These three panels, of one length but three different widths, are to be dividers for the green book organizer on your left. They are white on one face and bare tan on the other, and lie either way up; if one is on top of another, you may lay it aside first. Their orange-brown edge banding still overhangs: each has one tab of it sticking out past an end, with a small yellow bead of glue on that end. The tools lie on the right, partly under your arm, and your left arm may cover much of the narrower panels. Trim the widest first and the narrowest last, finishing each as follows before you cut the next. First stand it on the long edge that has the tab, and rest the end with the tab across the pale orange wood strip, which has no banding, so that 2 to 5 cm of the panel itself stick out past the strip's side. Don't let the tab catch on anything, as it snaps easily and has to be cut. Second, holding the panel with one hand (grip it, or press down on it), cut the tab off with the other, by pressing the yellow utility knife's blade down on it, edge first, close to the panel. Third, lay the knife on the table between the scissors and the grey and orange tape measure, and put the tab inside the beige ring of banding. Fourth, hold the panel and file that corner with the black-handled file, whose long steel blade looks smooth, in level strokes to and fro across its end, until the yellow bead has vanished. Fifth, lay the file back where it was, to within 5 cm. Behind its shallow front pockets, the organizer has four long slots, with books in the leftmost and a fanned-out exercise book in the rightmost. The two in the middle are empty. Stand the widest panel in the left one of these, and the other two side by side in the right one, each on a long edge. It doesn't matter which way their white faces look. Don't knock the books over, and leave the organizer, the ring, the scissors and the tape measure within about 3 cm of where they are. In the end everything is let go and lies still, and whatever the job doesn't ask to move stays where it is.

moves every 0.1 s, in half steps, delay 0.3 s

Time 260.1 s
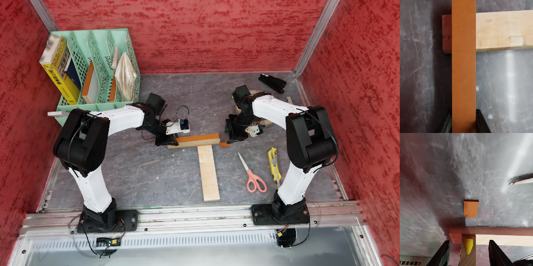C558 R536696366468595497513502401040 L485699364554584502506499400022

hold
hold
hold
hold
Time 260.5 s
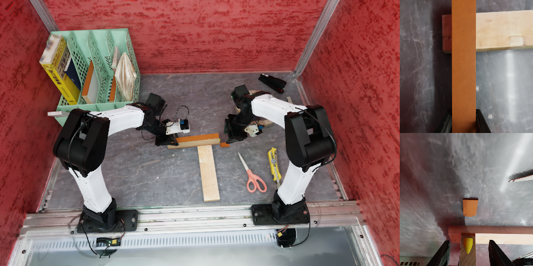C558 R536696365468595496513500401040 L485699364554584502506499400022

R494522500500502500500
R492538498500504500500
R492544498
R496548496
R500544498
R502540500
R502534500
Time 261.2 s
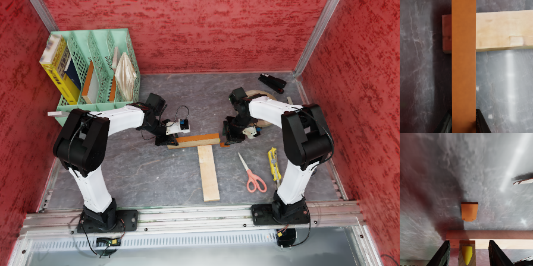C558 R534700365468595495513499401040 L485699364554584502506499400022

R502530500
R502524498
R504524496
R504526494
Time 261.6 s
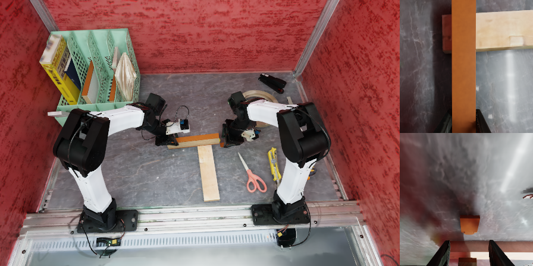C558 R534705365468594495512499401040 L485699364554584502506499400022

R504528494
R504526494
R504520494
R504514494
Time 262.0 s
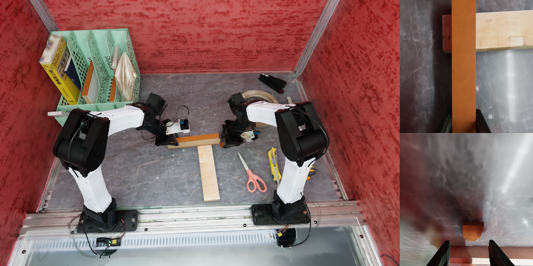C558 R534707366467594496512500401040 L485699364554584502506499400022

R504512492
R504512490
R504510492
R502504498
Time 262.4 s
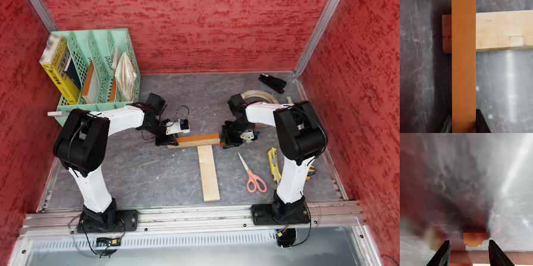C558 R534708366467594496512500401040 L485699364554584502506499400022

R502504496
R502504496
R502504496
R502504496
R502504496
R502504496
R502504496
R502504496
R502504496
R502504496498502498495
R502504496498502498495
R502504496500500498494
R502502498500500500494
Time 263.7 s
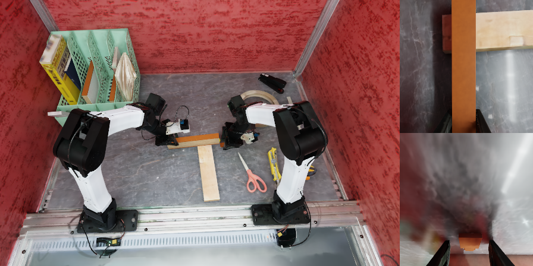C558 R534709365467594496512500401039 L485699364554584502506499400022

R502502500500500500494
R500502502502500498494
R502502502502500498494
R502502502502500498494
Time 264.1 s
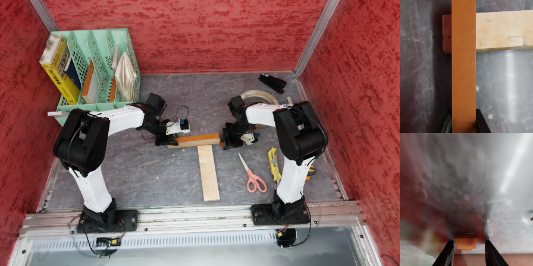C558 R534709364467594495511498401031 L485699364554584502506499400022

R502502502502500498494
R504502504502500498494
R504502504502500498494
R504502504502500498494
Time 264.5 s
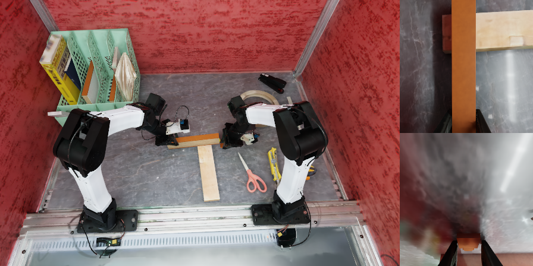C558 R534709364467594495511498401022 L485699364554584502506499400022

R504502504502500498495
R504502504502500498507
R520458505
R538414506
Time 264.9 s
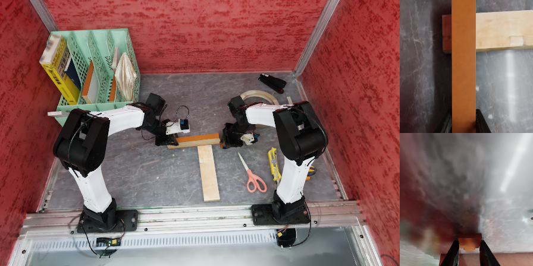C558 R534709364466594495511498401020 L485699364554584502506499400022

R553390522506494494500
R560374543514488495500
R562406555518480491500
R564446551515474487500
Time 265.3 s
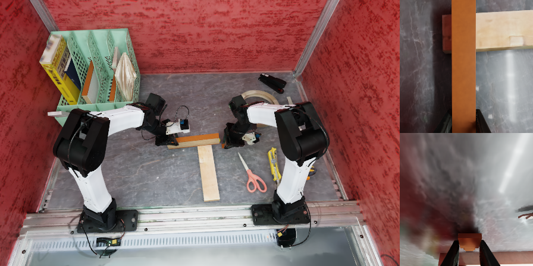C558 R537706364468595494511497401020 L485699364554584502506499400022

R566472549513470485500
R546484536509474488500
R546488542511474486500
R550484550511474486500
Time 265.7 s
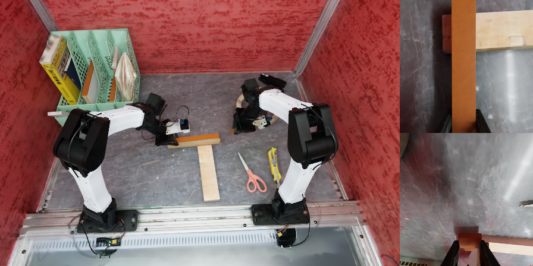C558 R546694374473596503517507402020 L485699364554584502506499400022

R559480569515472485500
R550480556513478489500
R550482552513476487500
R550482552511474484500
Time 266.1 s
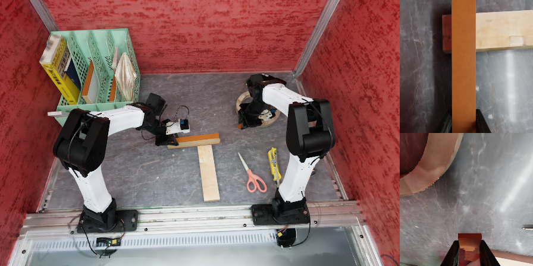C558 R553695382480598505528510405020 L485699364554584502506499400022

R559482569513470483500
R550482556511476484500
R554482552509476484500
R554482554507474482500
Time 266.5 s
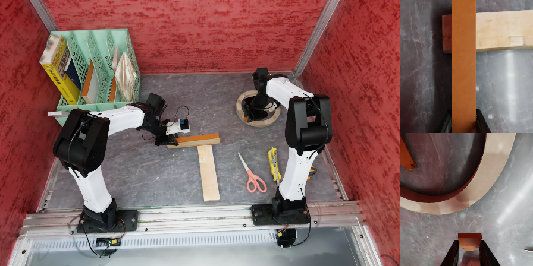C558 R561695391487599509539514409020 L485699364554584502506499400022

R561482569507472480500
R552482554507478484500
R548498542505480484500
R541508534503482486500
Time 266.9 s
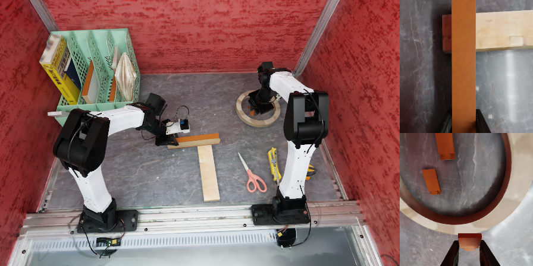C558 R569694400495599513549514414020 L485699364554584502506499400022

R531508531502484490500
R523514525504488494500
R515514519506494498500
R507514516506496500500
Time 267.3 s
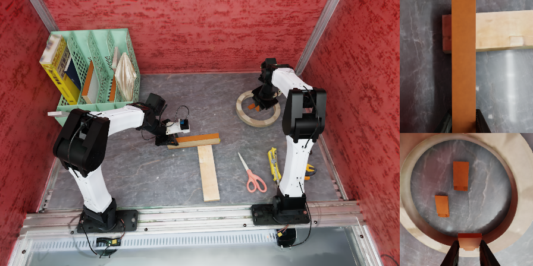C558 R575697406502599514558510419020 L485699364554584502506499400022

R506512510
R506514508
R506512506
R506514506
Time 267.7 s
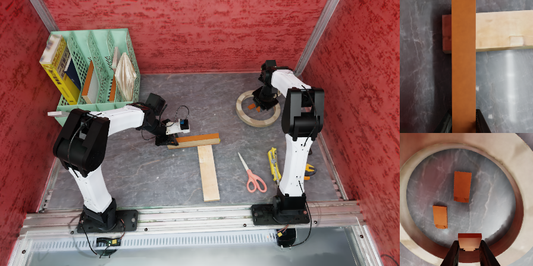C558 R577700408503599515560510421020 L485699364554584502506499400022

R506516506
R506516506
R506516506
R506508506
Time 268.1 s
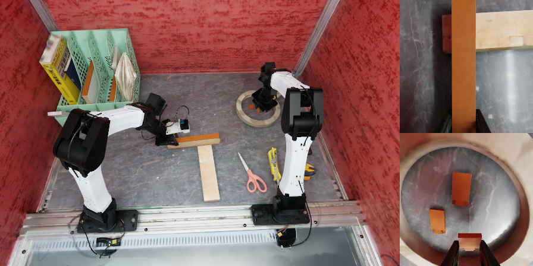C558 R577703408503599515560510421020 L485699364554584502506499400022

R506502506
R506498506
R506496504
R506496502
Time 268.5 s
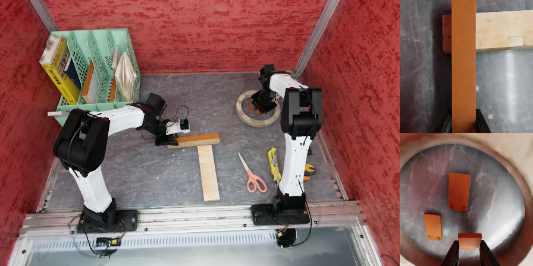C558 R577706408503599515560510421020 L485699364554584502506499400022

R504496502
R502496502
R498496502
R496498502
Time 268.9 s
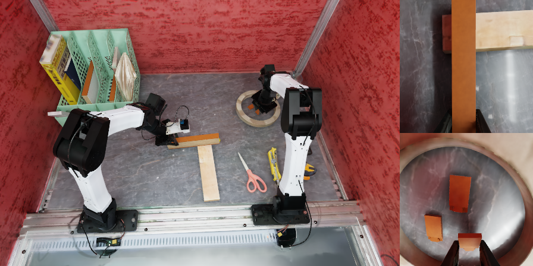C558 R577706409503599515561510421020 L485699364554584502506499400022

R496498502
R496498502
R498496502
R498496502
hold
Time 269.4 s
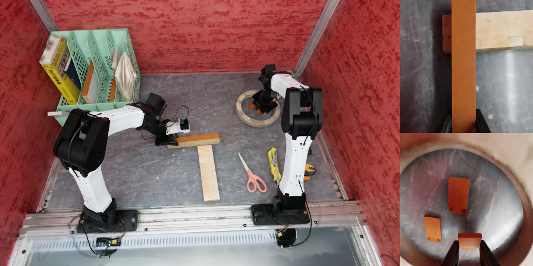C558 R578706409503599515561510421020 L485699364554584502506499400022

hold
hold
hold
hold
hold
